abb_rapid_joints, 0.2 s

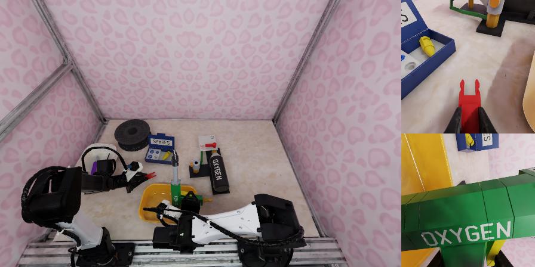R joints 88 99 63 -52 64 8, 163 -12 136, 89 -2 -45, 44 -18 88, 45. L joints 10 97 30 8 59 56, 307 210 42, 40 -80 -45, -90 -45 0, 19. Camera -105 -28 828, 66 -4 -75, -2 -100 3
T_ROB_R: MoveAbsJ [87.9,98.8,62.6,-52.2,63.7,7.9], vmax, fine, tool0;
T_ROB_R: g_MoveTo 44.7;
T_ROB_L: MoveAbsJ [9.9,97.0,30.0,7.9,58.9,55.5], vmax, fine, tool0;
T_ROB_L: g_MoveTo 19.0;

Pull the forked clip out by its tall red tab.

T_ROB_R: g_MoveTo 0.0;
T_ROB_L: MoveAbsJ [10.1,102.2,27.5,17.8,56.2,53.9], vmax, fine, tool0;
T_ROB_L: g_MoveTo 0.0;
